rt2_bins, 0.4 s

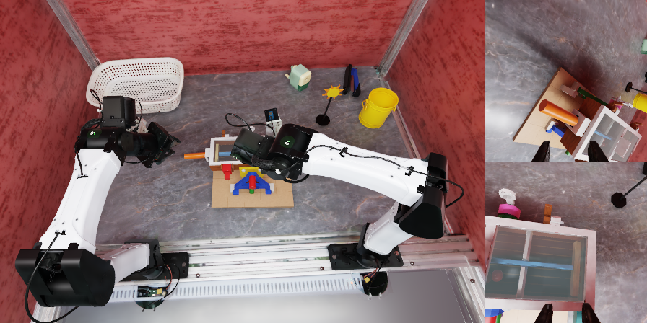R 239 -70 207, 62 -18 -77, 2 -97 24, 20. L 282 222 200, 44 -43 -79, 49 -62 61, 30. Camera -133 34 831, 49 0 -87, -5 -100 -2

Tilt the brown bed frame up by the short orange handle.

0 109 148 116 136 112 128 196 129 143 103 67 155 159 169
